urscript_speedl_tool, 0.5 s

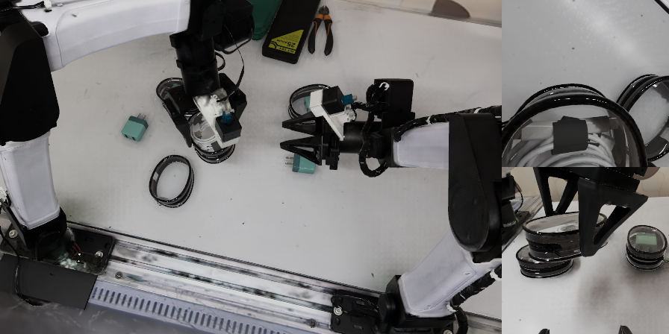R 65 591 342, -98 15 13, 14 7 99, 38. L -74 583 344, 6 93 -36, -89 -11 -44, 78. Camera 698, 0 90 43, 100 0 0

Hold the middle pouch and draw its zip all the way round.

speedl(in_tool([-0.005, 0.026, -0.073, -0.47, -0.06, 0.13]), a=5) # right
rq_move(92) # right
speedl(in_tool([0.034, -0.059, 0.100, -0.16, -0.12, -0.06]), a=5) # left
rq_move(73) # left
